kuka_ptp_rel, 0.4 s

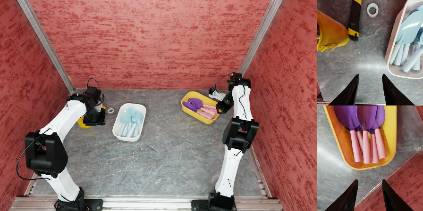R joints -15 134 136 -82 -5 -59, 477 -409 134, 19 3 -98, 70 -70 11, 47. L joints -6 102 88 -65 -2 -9, 370 264 131, 18 1 -98, 5 -100 0, 48. Camera -118 -45 892, 63 0 -78, 1 -100 1

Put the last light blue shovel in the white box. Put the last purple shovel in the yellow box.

R: PTP_REL {A1 -0.36, A2 0.05, A3 0.04, A4 -0.12, A5 -0.17, A6 -0.37}
R: GRIP(47.6)
L: PTP_REL {A1 0.01, A2 0.00, A3 -0.01, A4 0.00, A5 0.00, A6 0.06}
L: GRIP(48.3)
